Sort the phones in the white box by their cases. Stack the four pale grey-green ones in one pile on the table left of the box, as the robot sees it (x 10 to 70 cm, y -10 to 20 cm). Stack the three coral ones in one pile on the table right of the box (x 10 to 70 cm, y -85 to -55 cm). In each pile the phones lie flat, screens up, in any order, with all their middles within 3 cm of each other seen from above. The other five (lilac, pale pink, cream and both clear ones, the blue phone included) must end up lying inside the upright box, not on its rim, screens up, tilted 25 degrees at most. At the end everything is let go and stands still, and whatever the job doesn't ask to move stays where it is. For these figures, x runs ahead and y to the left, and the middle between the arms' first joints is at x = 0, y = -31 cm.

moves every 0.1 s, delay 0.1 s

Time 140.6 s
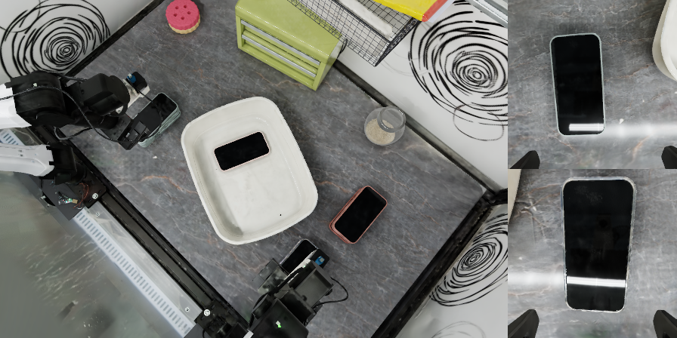C576 R518701232516597517574500432093 L424692328523594526573501432094

L494501497
L494501497
L495501498
L496501499
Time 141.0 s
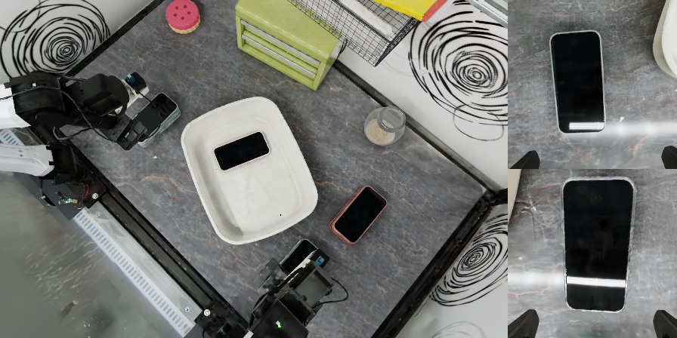C576 R518701232516597517574500432093 L424692327523594525573500432094

L498501499
hold
hold
hold
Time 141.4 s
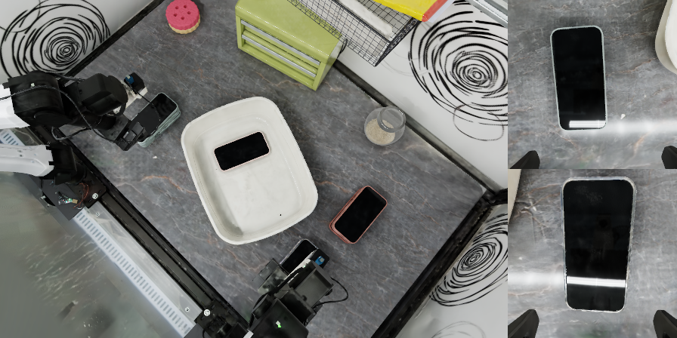C576 R518701232516597517574500432093 L423692327522594524573500432094

hold
R506505506
R513510513
R519515520501501500500
R524518525
R521521523503501498500
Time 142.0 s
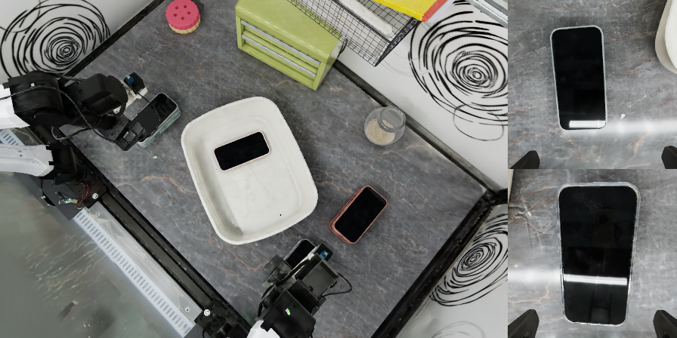C576 R521705235513598515573500432093 L423692327522594524573500432094

R517522519504501497500
R511525512503501497500
R507527508503501497500
R506526506503500497500
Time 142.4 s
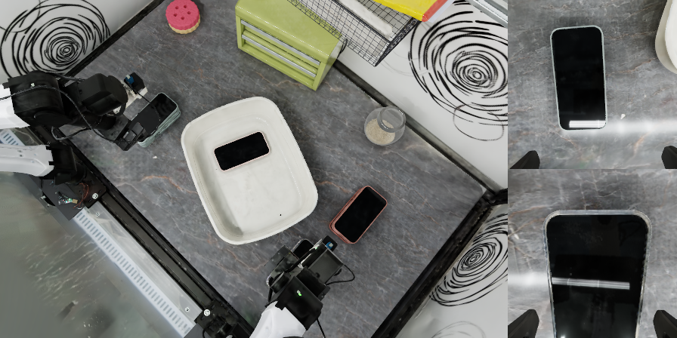C576 R524713238513598515573501431093 L423692327522594524573500432094

R506525506503500497500
R507520506503500497500
R507516507503500497500
R506512506503500497500
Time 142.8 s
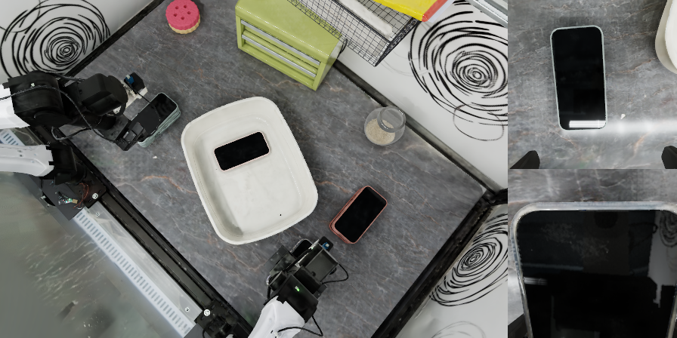C576 R524721239513598515573501431093 L423692327522594524573500432094

R505511505502500498500
R504509504
R503506503
R502504502
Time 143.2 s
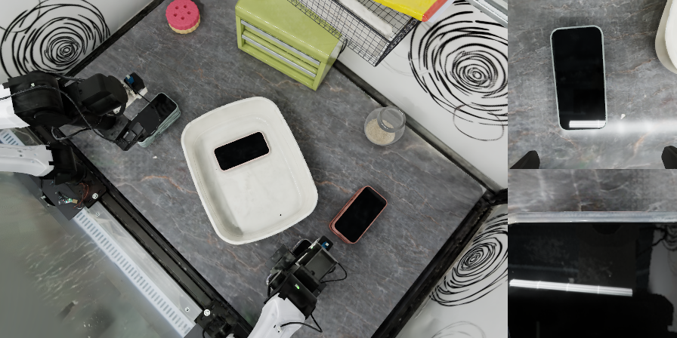C576 R525724239514598516573500431093 L423692327522594524573500432094

R501502502
R501502501
hold
hold
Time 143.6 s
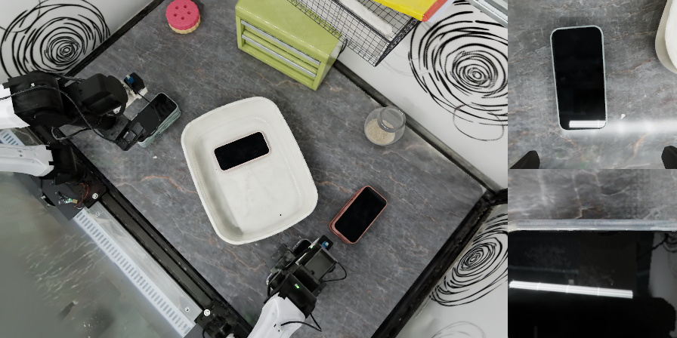C576 R525724240515597517573500431093 L423692327522594524573500432094

hold
hold
hold
R500500500500500500468
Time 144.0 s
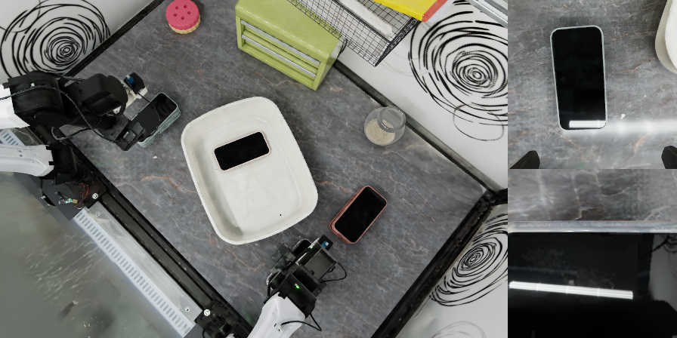C576 R526725240515597517573500431093 L423692327522594524573500432094

R500500500500500500468
R500500499500500500483
R500500499500500500487
R500500499500500500487
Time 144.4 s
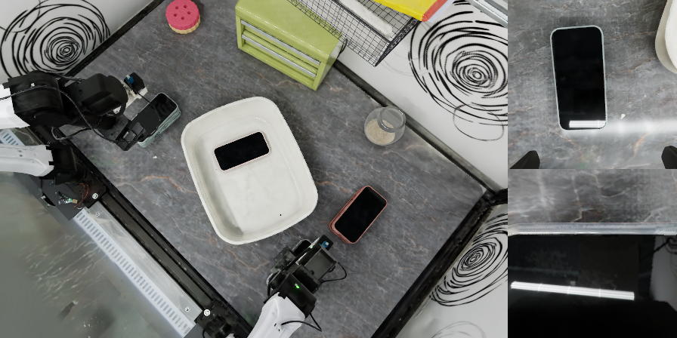C576 R526725240515597517573500431075 L423692327522594524573500432094

R500500499500500500487
R500487499
R500475499
R500460501
R503447503
R508437509505500496490
R512432513507500494490
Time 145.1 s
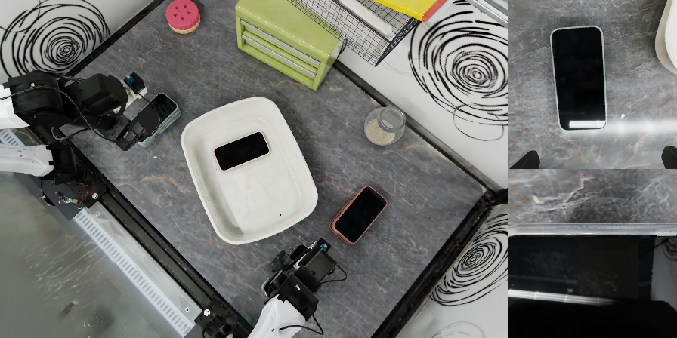C576 R522719237510599512573501431076 L423692327522594524573500432094

R510433511506500494490
R507436508505500496490
R504437507504502496490
R503436507504505496490
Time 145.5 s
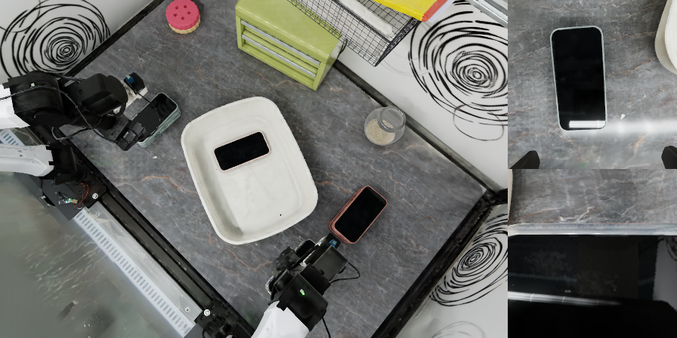C576 R524704239511598513573501431076 L423692327522594524573500432094

R499440515504507495490
R494445523504509495490
R488459533504509496490
R486469538504511497490
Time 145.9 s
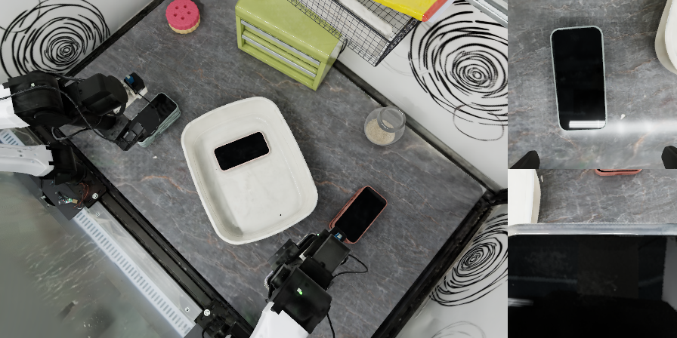C576 R523691243513598512570499429076 L423692327522594524573500432094

R487477541505513496490
R488479543506515495490
R490478545507515494490
R490477546508516494490
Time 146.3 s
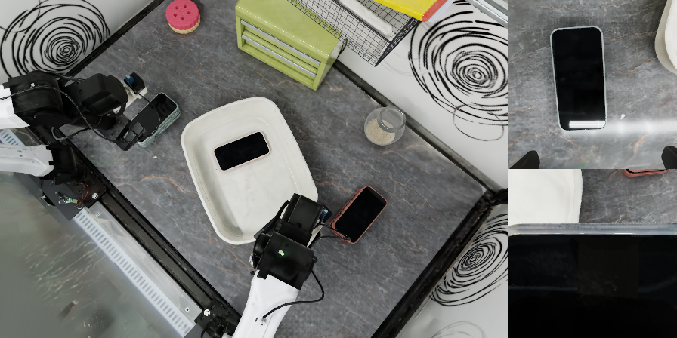C576 R515690254512599508565498424076 L423692327522594524573500432094

R490477547508515494490
R490478546508515494490
R489481545508515494490
R489484545508514494490
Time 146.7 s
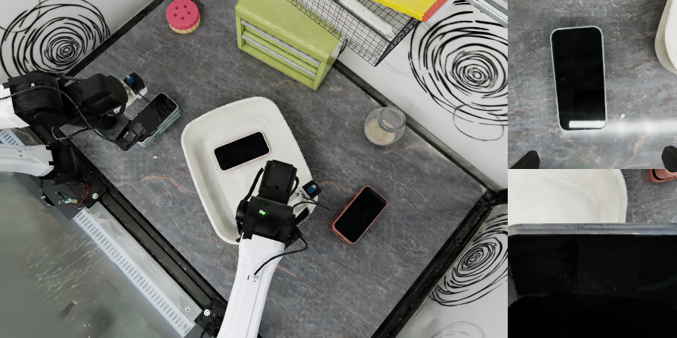C576 R510690266514599506558497419076 L423692327522594524573500432094

R490490542508514494490
R491495541508514494490
R494503537508513494490
R496508535509513494490
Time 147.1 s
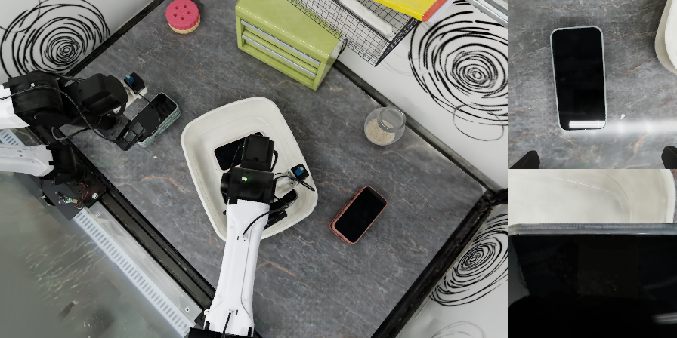C576 R503695278516599503548495413076 L423692327522594524573500432094

R499513529510511494490
R502516524510509494490
R504509517508506495490
R506509513507504495490
